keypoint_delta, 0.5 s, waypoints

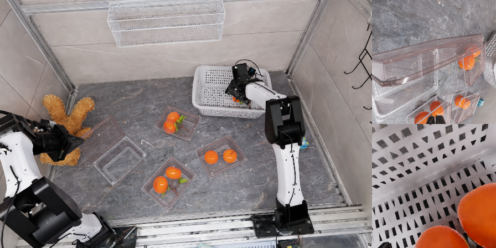R 235 840 731, 11 80 59, 87 21 -45, 71. L -375 674 383, 45 74 49, 50 -67 55, 0. Camera 889, -2 83 55, 100 2 0

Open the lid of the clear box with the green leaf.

R484416493487491507501494515 L500500500500500500500500500
